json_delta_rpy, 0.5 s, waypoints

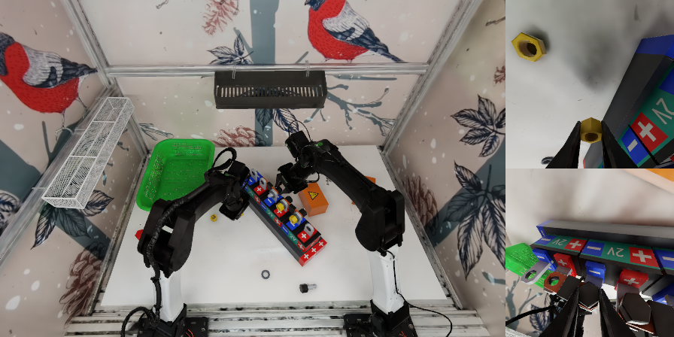R 406 -34 149, 8 43 -90, -79 -52 -32, 24. L 363 114 64, 16 -16 -98, 77 -60 22, 23. Camera -111 72 887, 64 -1 -77, -2 -100 0

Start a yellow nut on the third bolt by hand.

{"right": {"position": {"x": -0.8, "y": 1.6, "z": -1.2}, "rotation": {"roll": 0.7, "pitch": 0.4, "yaw": 0.4}, "grip": 0.00}, "left": {"position": {"x": 2.8, "y": -24.3, "z": 39.5}, "rotation": {"roll": -23.6, "pitch": -15.0, "yaw": 10.7}, "grip": 0.00}}
